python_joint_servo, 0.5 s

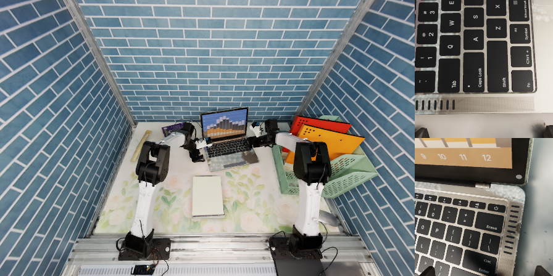R joints 2 132 96 -23 -26 -10, 543 -219 36, 45 44 -78, 38 -88 -28, 77. L joints -16 138 105 -40 29 57, 475 85 15, 10 -53 -84, -98 -21 1, 90. Camera -55 60 800, 64 -1 -77, -1 -100 1
right.servo_j([0.040, 2.309, 1.677, -0.409, -0.446, -0.174])
right.gripper.move(0.077)
left.servo_j([-0.271, 2.410, 1.834, -0.706, 0.504, 0.995])
left.gripper.move(0.090)

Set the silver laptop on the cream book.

right.servo_j([0.093, 2.356, 1.643, -0.434, -0.467, -0.130])
left.servo_j([-0.315, 2.467, 1.876, -0.706, 0.483, 0.958])
